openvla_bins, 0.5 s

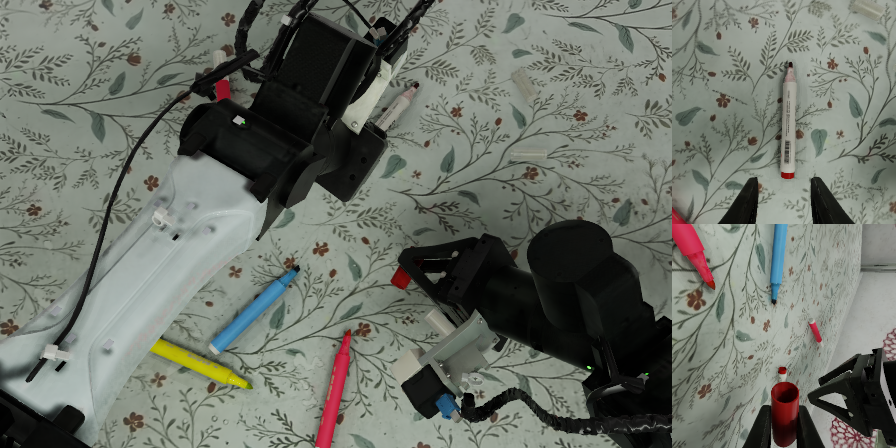R 75 39 666, -71 -26 66, -47 -52 -71, 15. L 13 -87 716, 31 -16 94, 79 59 -16, 36. Camera 750, 0 -26 -97

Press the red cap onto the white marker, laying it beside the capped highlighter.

127 129 127 129 124 124 0 131 127 134 129 128 128 98
